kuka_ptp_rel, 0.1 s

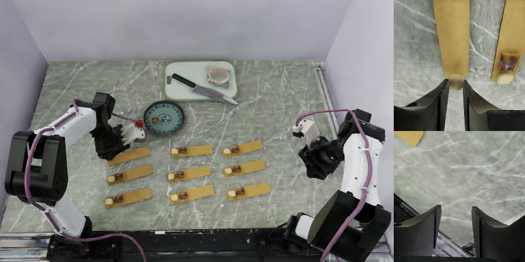R joints -27 71 57 -71 -22 -74, 190 -368 129, 25 29 -92, 74 -67 -1, 40. L joints -9 97 61 -50 11 65, 285 257 41, 4 -20 -98, -96 -27 2, 20. Camera -179 6 955, 52 -3 -85, -2 -100 3

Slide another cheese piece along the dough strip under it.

R: GRIP(39.6)
L: PTP_REL {A1 0.04, A2 -0.05, A3 -0.11, A4 0.12, A5 0.02, A6 0.00}
L: GRIP(18.0)
